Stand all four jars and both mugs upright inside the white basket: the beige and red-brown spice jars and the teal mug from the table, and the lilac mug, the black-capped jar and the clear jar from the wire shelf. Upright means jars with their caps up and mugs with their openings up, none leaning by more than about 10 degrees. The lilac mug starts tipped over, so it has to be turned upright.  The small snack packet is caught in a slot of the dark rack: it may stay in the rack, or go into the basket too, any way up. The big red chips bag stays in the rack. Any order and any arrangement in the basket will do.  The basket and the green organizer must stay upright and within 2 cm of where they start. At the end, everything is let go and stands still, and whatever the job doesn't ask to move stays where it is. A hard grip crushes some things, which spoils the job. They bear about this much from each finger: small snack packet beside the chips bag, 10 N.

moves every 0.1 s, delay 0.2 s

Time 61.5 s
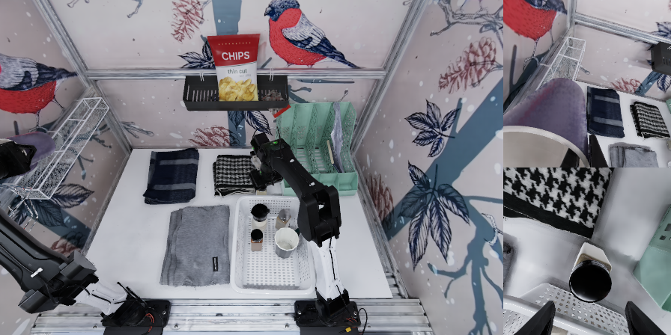C551 R507694390491598517590501543062 L368601351494543590597482515007

R496515509 L539511491494498497500
R497509506 L538511491494498498500
R498505504502500500494 L536511490495497498500
R499505502501500500494 L534510490496497499500
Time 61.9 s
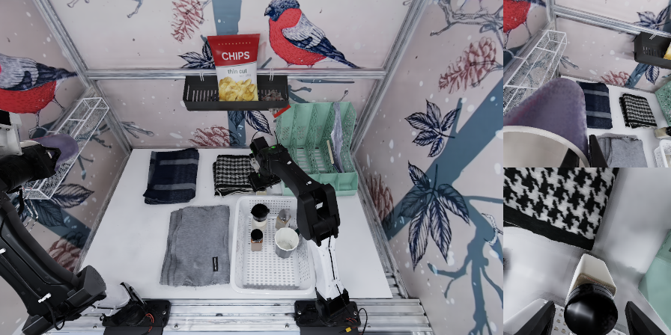C551 R506699392490598519590501543061 L386603349500547588598482510007

R500505501500500500488 L532510491496496500500
R500505500500500499488 L529509493497495501500
R500503500500500499488 L527510494498494501500
R500502500500500499488 L524512494499492501500
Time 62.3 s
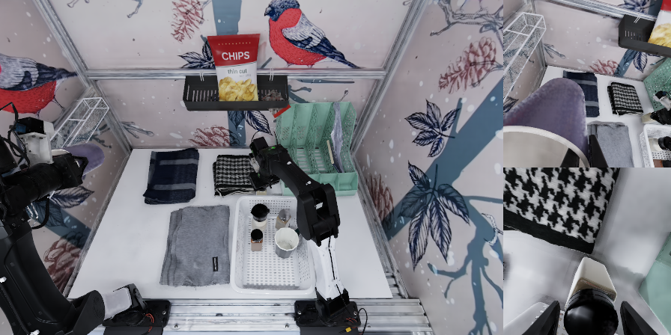C551 R506699393490598520590501543048 L400606345505551586598481505007

R500498500500500500488 L521512494500491500500
R500495500500500500488 L520511495501490500500
R501480500501500501494 L518511497501489500500
R502466501502500501494 L518512498501489500500
